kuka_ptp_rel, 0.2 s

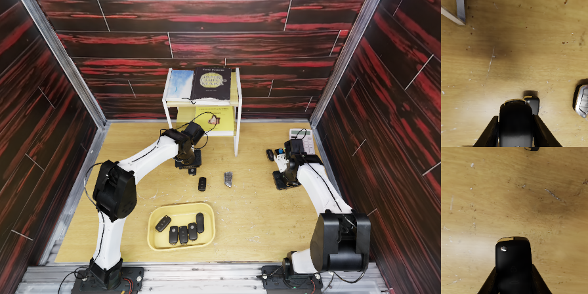R joints -1 83 62 -53 0 -11, 304 -305 119, 27 0 -96, 17 -98 5, 33. L joints -33 123 106 -59 -3 -37, 403 55 96, 23 -9 -97, 5 -99 10, 34. Camera -121 -53 891, 62 -1 -79, -1 -100 1

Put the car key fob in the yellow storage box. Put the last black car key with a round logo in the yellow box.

R: PTP_REL {A1 12.02, A2 -0.99, A3 -0.98, A4 0.18, A5 1.23, A6 -0.58}
R: GRIP(20.4)
L: PTP_REL {A1 -0.01, A2 -0.18, A3 -0.37, A4 0.38, A5 -0.07, A6 -0.06}
L: GRIP(20.3)
